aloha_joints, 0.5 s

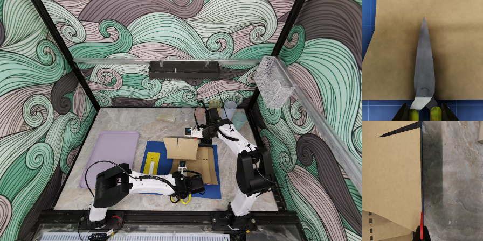R joints 14 99 75 -42 -18 -73, 380 -156 134, 31 40 -86, 95 -6 32, 2. L joints -76 117 77 -42 -28 -71, 169 -63 30, 49 -1 -87, -6 -100 -2, 34. Camera -127 -68 887, 65 1 -76, 1 -100 0
[-1.320, 2.041, 1.337, -0.729, -0.486, -1.237, 0.35, 0.251, 1.729, 1.312, -0.735, -0.316, -1.267, 0.02]

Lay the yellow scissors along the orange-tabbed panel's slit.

[-1.320, 2.045, 1.349, -0.740, -0.497, -1.247, 0.21, 0.251, 1.729, 1.312, -0.735, -0.316, -1.267, 0.00]
